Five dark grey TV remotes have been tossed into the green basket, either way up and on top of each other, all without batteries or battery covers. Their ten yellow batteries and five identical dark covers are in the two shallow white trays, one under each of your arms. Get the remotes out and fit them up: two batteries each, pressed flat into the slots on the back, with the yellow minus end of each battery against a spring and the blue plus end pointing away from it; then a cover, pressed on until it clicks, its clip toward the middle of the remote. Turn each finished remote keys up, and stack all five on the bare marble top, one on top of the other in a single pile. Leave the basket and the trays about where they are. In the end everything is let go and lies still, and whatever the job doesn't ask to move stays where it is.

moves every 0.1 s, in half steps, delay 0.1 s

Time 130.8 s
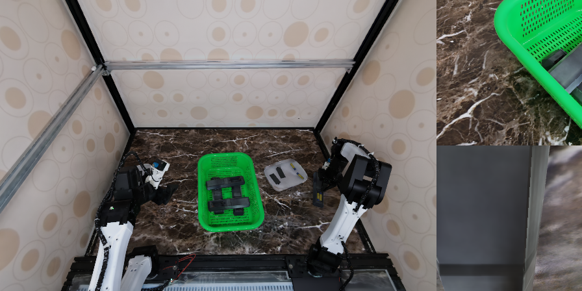C550 R625712358492598479595501468007 L456667343544557569584501445074

R487468485521500491500
R489480489517500493500
R487486489514500495500
R489488491512500497500
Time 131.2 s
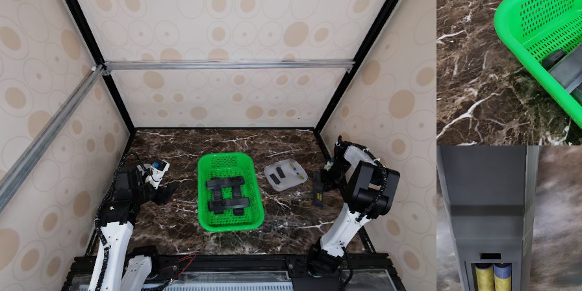C550 R624708356496599487595500468007 L456667343544557569584501445074

R489486491512500497500
R486484493514500495500
R486488493510500497500
R488488497508500499500
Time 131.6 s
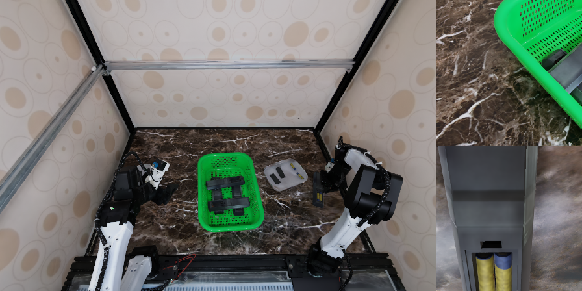C550 R624707354498600492595500468007 L456667343544557569584501445074

R492492501506500498500
R492494499
R490494497
R490492495
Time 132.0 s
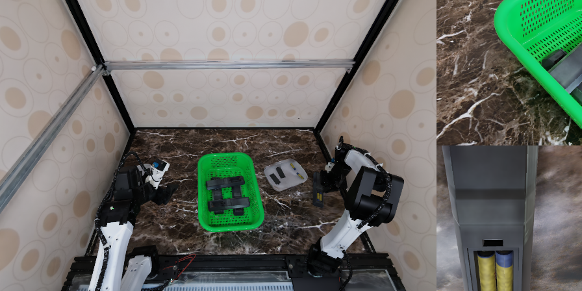C550 R624707354498600494595500468007 L456667343544557569584501445074

R492492497
R494494500
hold
hold
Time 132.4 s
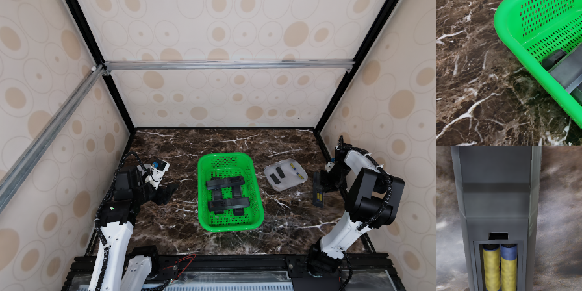C550 R623706354499600495595499468007 L456667343544557569584501445074

hold
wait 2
R498512498510498497500
R496522494519498493500
R496530496519498493500
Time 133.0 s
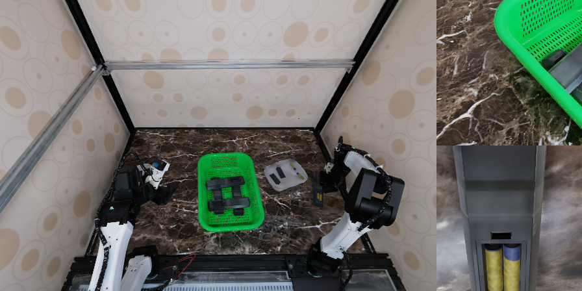C550 R621708352499600496595500468007 L456667343544557569584501445074

R503528512518498495500
R508530525510498497500
R508536523504498498500
R507534515498498500500
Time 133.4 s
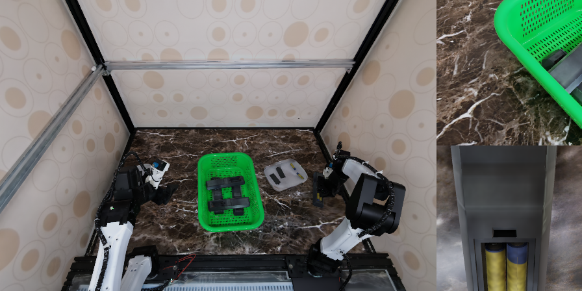C550 R621711352501600503595500468007 L456667343544557569584501445074

R503540508494498502500
R502534502494498504500
R502530502494498502500
R498534494490498503500
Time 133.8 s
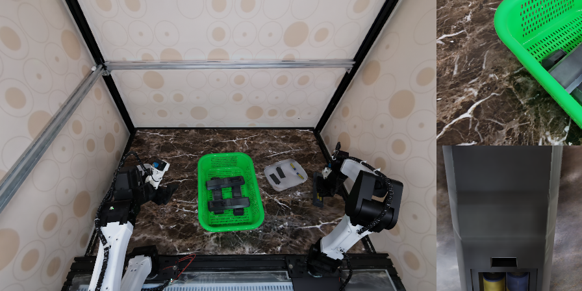C550 R621714353500600502595500468007 L456667343544557569584501445074

R497540488488498505500
R495542484486498505500
R495536486488498505500
R495534486488498505500
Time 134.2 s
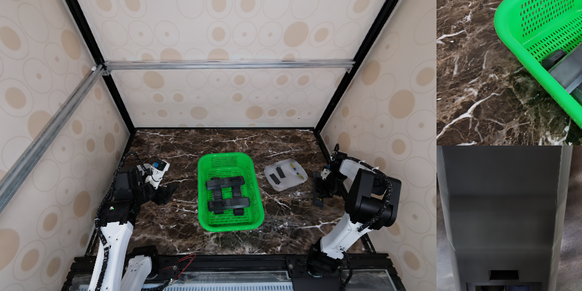C550 R621716352499600499595501468007 L456667343544557569584501445074

R493538481485498507500
R494544477483498507500
R492548475481498507500
R490552473479498509500
R490552473479498509500
R490550473479498509500
R490550473479498509500
R490550473481498507500
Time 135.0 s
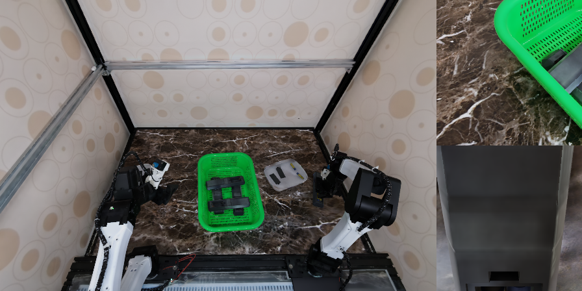C550 R621716352499600498595501468007 L456667343544557569584501445074

R490550473481498507500
R490550473481498507500
R490552473481498507500
R490550473481498507500
R493532479486498505500
R495514486490498503500
R498496494496498502500
R500478502500498500500
R500474502
R502470502
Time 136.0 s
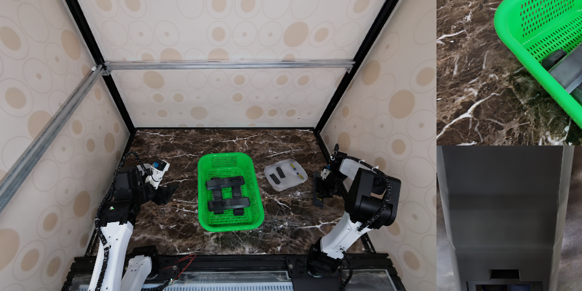C550 R621716352498600497595501468007 L456667343544557569584501445074

R499462508
R497456512502496498500
R480450525502488498500
R467446536502482498500
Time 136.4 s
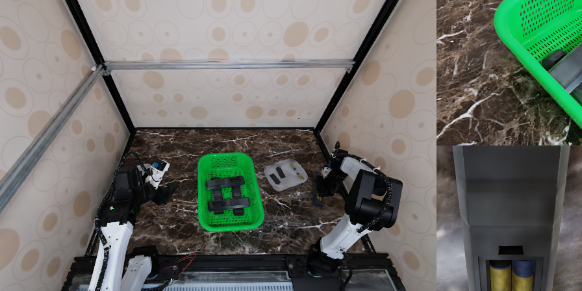C550 R620711353499600499595501470007 L456667343544557569584501445074

R452454549502476498534
R444464554500474500534
R448478548498474500518
R448490548496474500500
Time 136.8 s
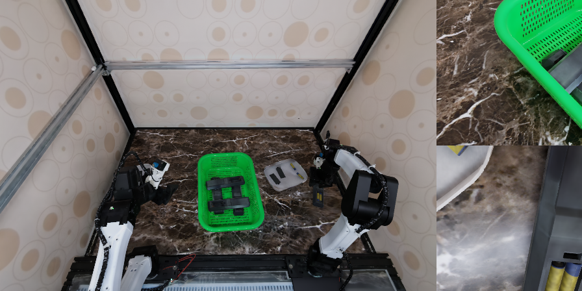C550 R611703363500600504599501484040 L456667343544557569584501445074

R446498548494472500500
R444498552494470500500
R442496558496468500500
R442496558498468498500
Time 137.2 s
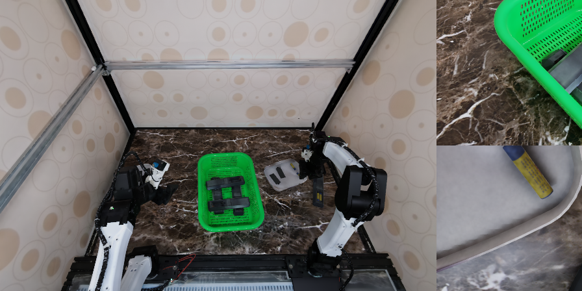C550 R601701371500600504600500499040 L456667343544557569584501445074

R444496556496468498500
R446502550496470498500
R457508545496474498500
R467514534494478498500
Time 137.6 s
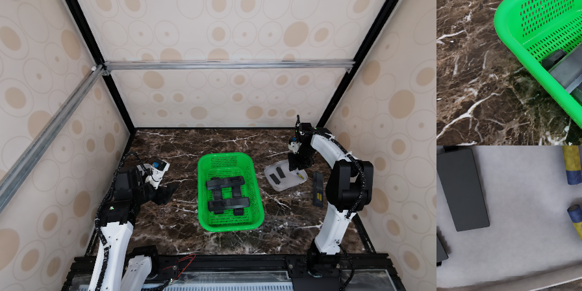C550 R591699380499600506599500514040 L456667343544557569584501445074

R476514528494482498500
R487514519494486498500
R489516517494488498500
R491520515494490498500
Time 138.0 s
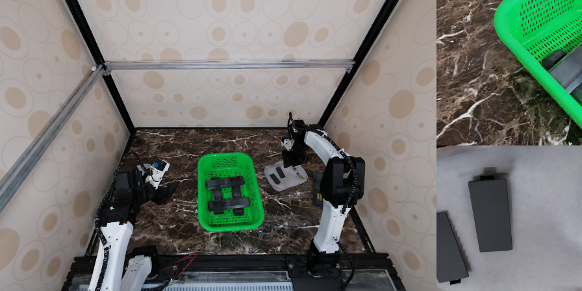C550 R587699384499600506598500520040 L456667343544557569584501445074

R489522517496490498500
R489522517496490498500
R491520517496490498500
R495524518498492498500
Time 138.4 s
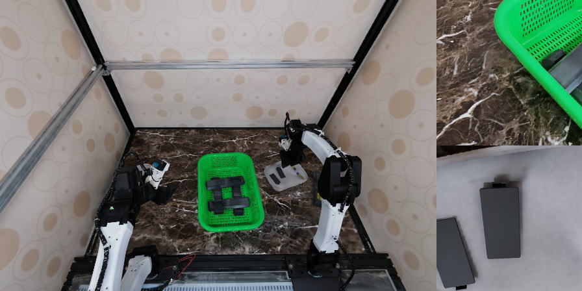C550 R585700385499600505597500524040 L456667343544557569584501445074

R497528514496494498500
R499526510496494498500
R501526508496496498500
R501524508
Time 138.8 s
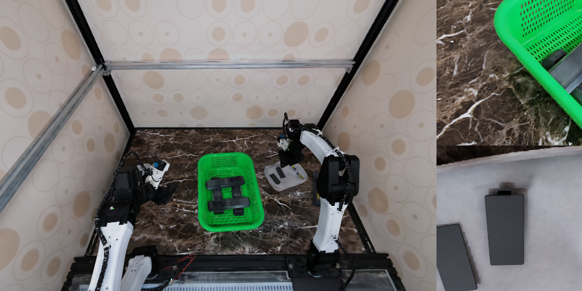C550 R584701385499600505597500525040 L456667343544557569584501445074

R501522508
R501522508
R504522506
R502518506
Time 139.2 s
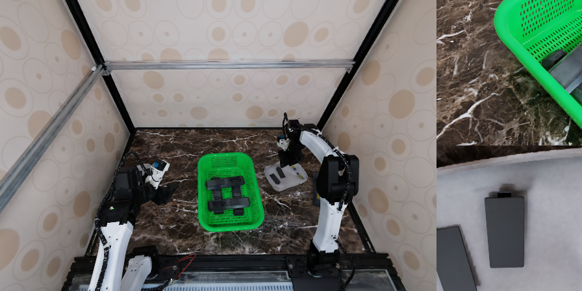C550 R584702386499600504597500525040 L456667343544557569584501445074

R502510506
R502502506
R502496506
R502494506
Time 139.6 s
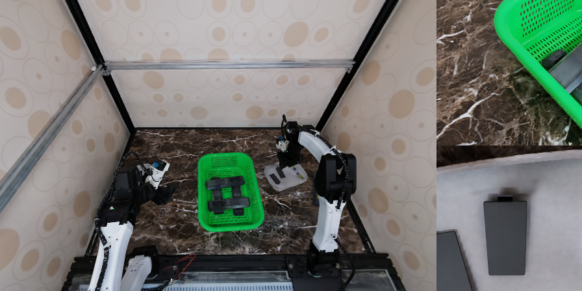C550 R584704386499600503596500526040 L456667343544557569584501445074

R502496504
hold
hold
hold
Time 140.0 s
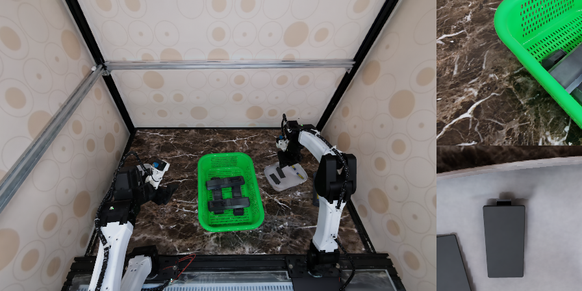C550 R584704387499600504596500527040 L456667343544557569584501445074

R500512500
R500526502
R500548502498498500500
R500566498
R500570494494498500500
R500562496494498500500
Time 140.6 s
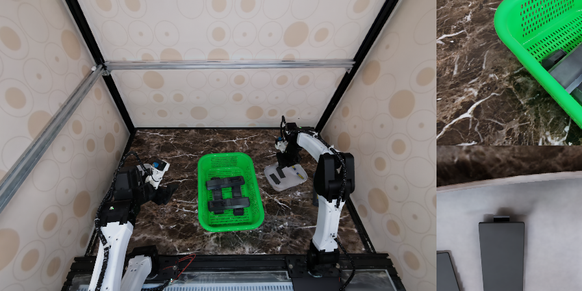C550 R584711387499600503596500527040 L456667343544557569584501445074

R500548498
R500540498496500500500
R501534492
R501530492
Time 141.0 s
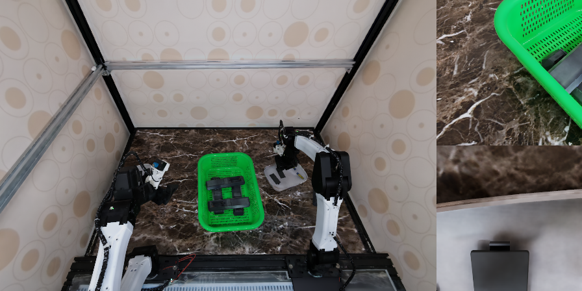C550 R584716388499600503596500528040 L456667343544557569584501445074

R501528490494500500500
R501528488492500499500
R501532486492500499500
R501528486492500499500
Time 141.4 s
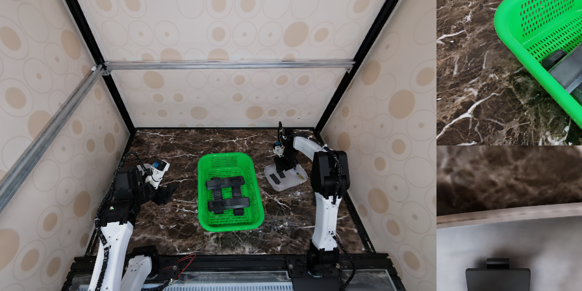C550 R584719389499600501596500528040 L456667343544557569584501445074

R501520488
R501516488
R501512488
R501512488
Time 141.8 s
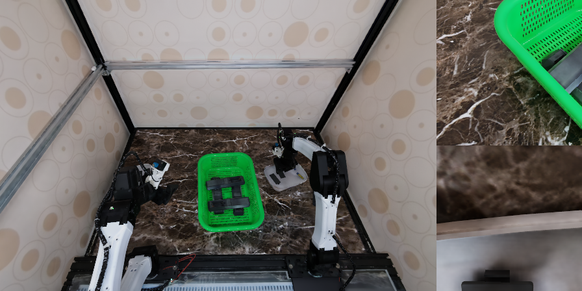C550 R584720389499600501596500528040 L456667343544557569584501445074

R501512488
R501512488
R501512488
R501510490
R501506492
R500504494
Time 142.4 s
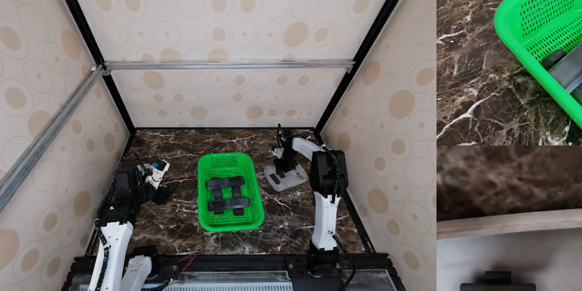C550 R584721388499600500596501528040 L456667343544557569584501445074

R500504494
R500504496
R500504500
R500504500498500500481
R500504502498500500481
R500504502498500500490
R500504502498500502495
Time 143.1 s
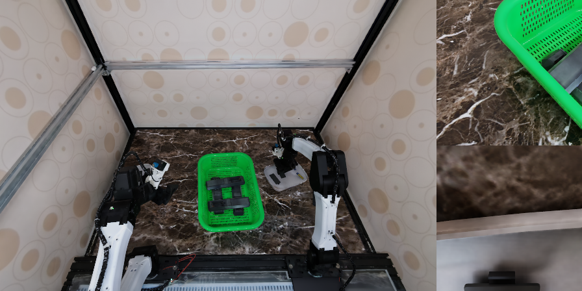C550 R584721388500600500596500528027 L456667343544557569584501445074

R500504502500500502495
R500504502500500500495
R500504502498500500505
R500504500
hold
R500504500
hold
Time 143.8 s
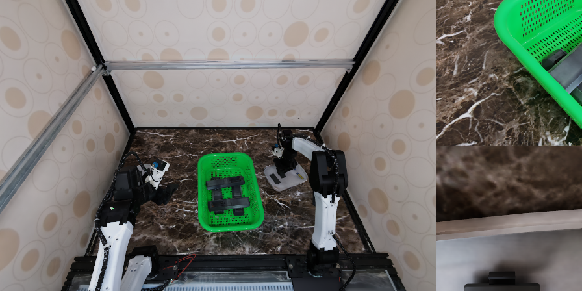C550 R584721388500600499596501528027 L456667343544557569584501445074

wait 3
R500492502
R500480502
R500474500
R500470500
R502456496
R504442496504502500500
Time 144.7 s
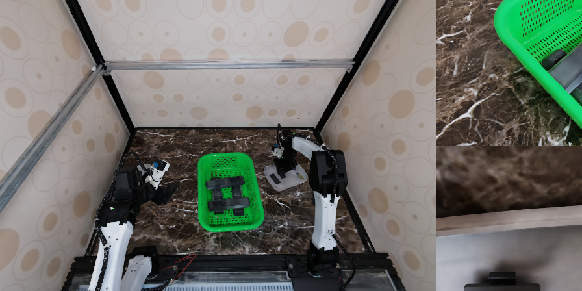C550 R584721387500600497596501528027 L456667343544557569584501445074

R519430485506510500500
R534418474508516501500
R551416460510524501500
R566420449510532501500
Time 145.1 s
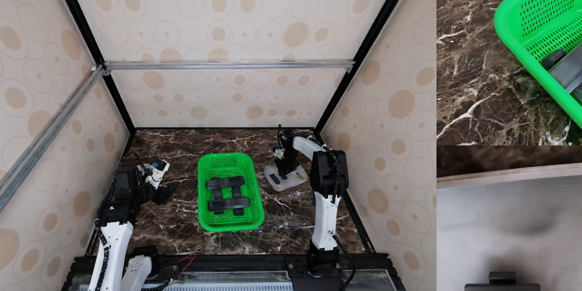C550 R587717383500600494597502525027 L456667343544557569584501445074

R568432449510534501500
R566446449510534499500
R562452448510534499500
R564452449512536499500
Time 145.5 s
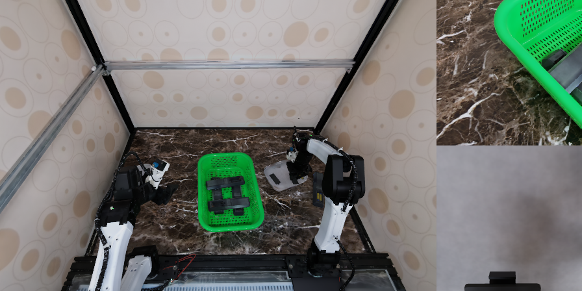C550 R598714372499600492600502509027 L456667343544557569584501445074

R548452471514528499500
R550454474516528497500
R553456468514528497500
R564458451512532497500
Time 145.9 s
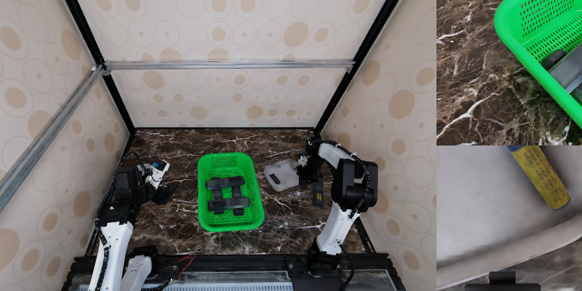C550 R605712364498600492600501495027 L456667343544557569584501445074

R553458468514526497500
R548464473514524497500
R540470477514522497500
R540474473512522497500
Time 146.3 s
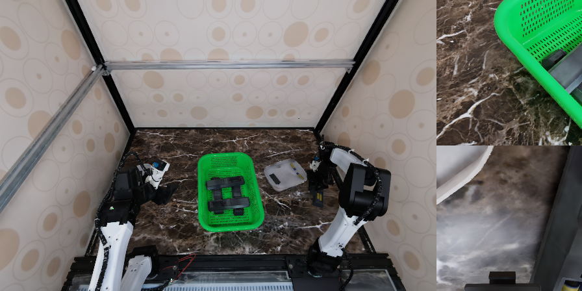C550 R613711357498600492599501483027 L456667343544557569584501445074

R540472477512522497500
R533474486514518495500
R525478494514514495500
R518480495514512495500
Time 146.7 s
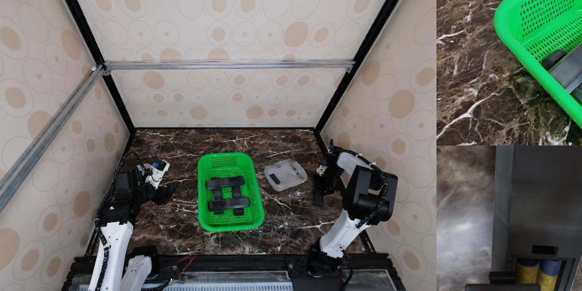C550 R618712352497600491597501475027 L456667343544557569584501445074

R518480499514510495500
R518478501514510495500
R516482503514508495500
R512484505512506495500
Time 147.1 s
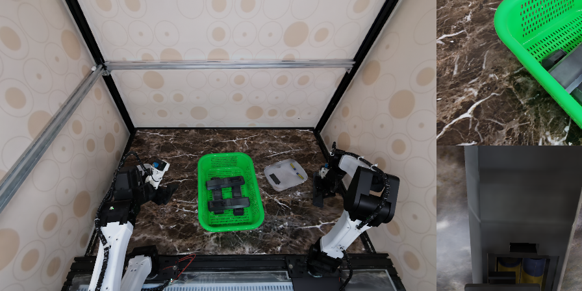C550 R619713351497600491596501473027 L456667343544557569584501445074

R512486507512506495500
R511486509512506495500
R511486509512506495500
R511486509512506495500
R509486509512506495500
R509486509512506497500
R511486509512506497500
R511486509510506497500
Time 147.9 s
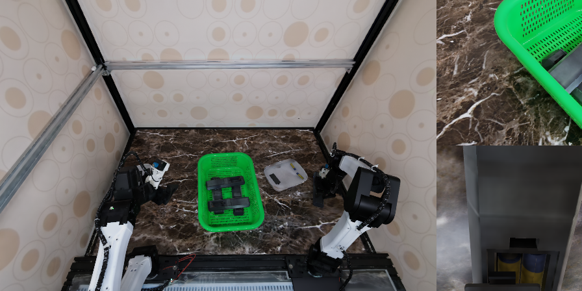C550 R619713351497600492596501472027 L456667343544557569584501445074

R511486509510506495500
R510486507510506495500
R508484507510504495500
R507482509508502497500
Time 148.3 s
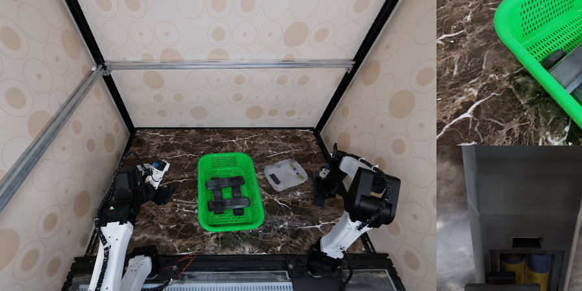C550 R620714351497600494596501471027 L456667343544557569584501445074

R506482506506502496500
R502490502
R500494502
R500496502
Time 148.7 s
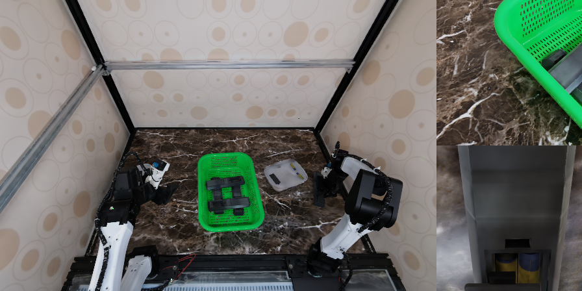C550 R621712352498600497595501470027 L456667343544557569584501445074

R500496502
R502498500
R506498500
R510500499500496500500
R512502499
R510502501
R506502502
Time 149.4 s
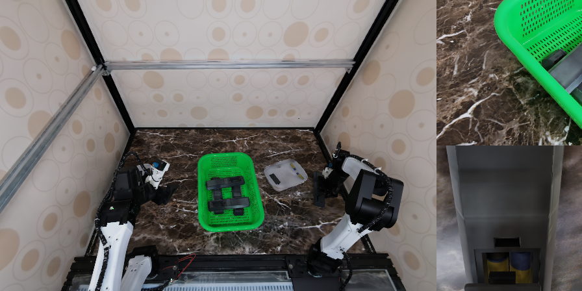C550 R622712351499600497595500469027 L456667343544557569584501445074

R504504502
R504506502
R504512502498496502500
R502516504
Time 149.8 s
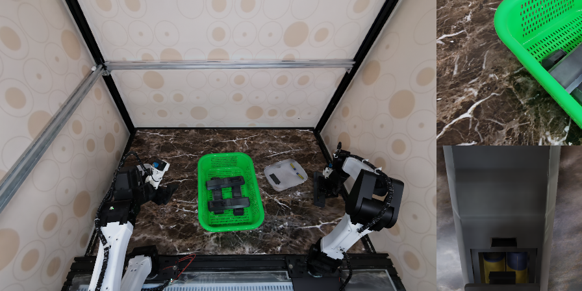C550 R622712351499600497595500470027 L456667343544557569584501445074

R502520504496498502500
R502524502494498504500
R500524502494498504500
R500522502494498504500
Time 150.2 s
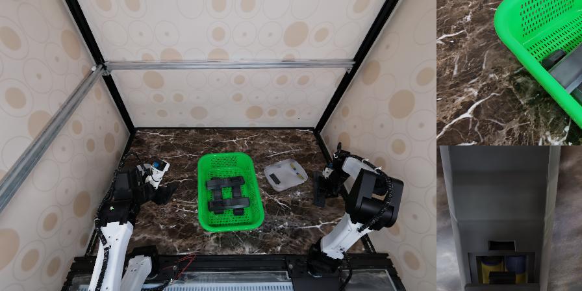C550 R622714351498600496595501470027 L456667343544557569584501445074

R500518502
R500516502
R500516502
R500514502
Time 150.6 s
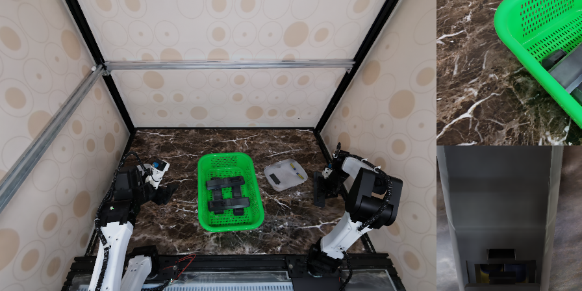C550 R622714352498600496595501470027 L456667343544557569584501445074

R500514502
R500512500
R498508498
R498504498
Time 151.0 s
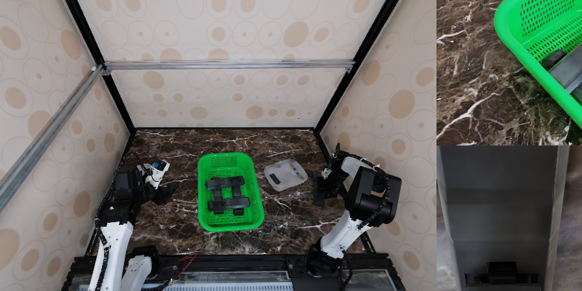C550 R623715352498600495596501471027 L456667343544557569584501445074

R498504498
R500504498
R500504498
hold
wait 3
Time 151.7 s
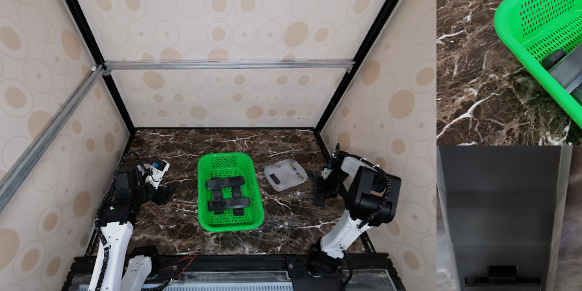C550 R623716352497600495596501471027 L456667343544557569584501445074

hold
hold
hold
R498498498500500500514
R498498498500500500510
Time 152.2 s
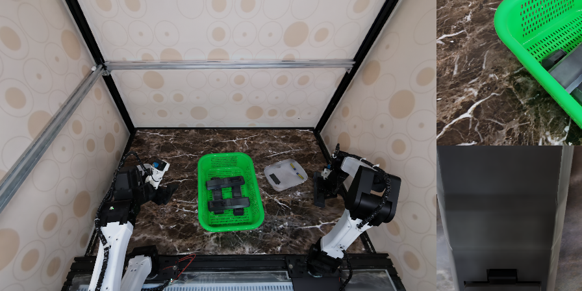C550 R622716352497600494596501471031 L456667343544557569584501445074

R500498498500500498506
hold
hold
hold
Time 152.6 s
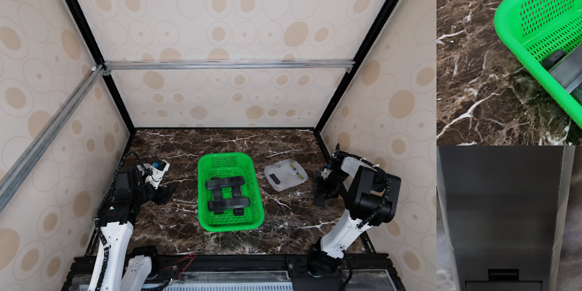C550 R623716352497600494596501471038 L456667343544557569584501445074

hold
hold
hold
R500482506504500500500
R501468510506498498500
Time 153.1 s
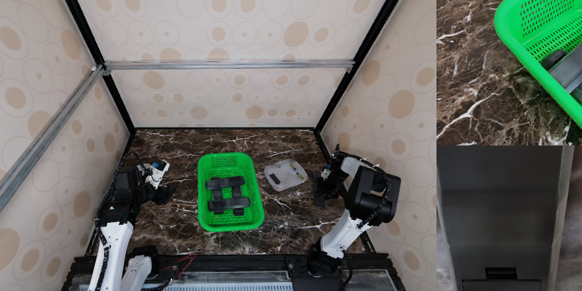C550 R623716351497600494596501471038 L456667343544557569584501445074

R505458520516498495500
R508450531527498492500
R508460529523498492500
R505476520516498495500
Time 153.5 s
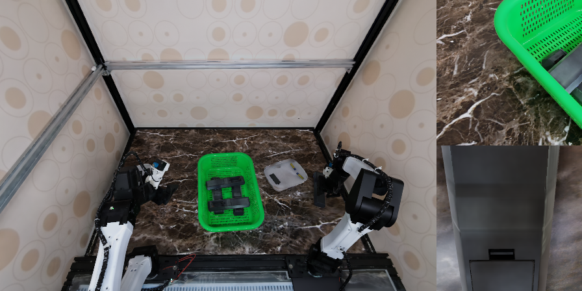C550 R623710353501600502596500471038 L456667343544557569584501445074

R501500512506498498500
R500512506500498502500
R500518506498498502471
R500524506498498504471
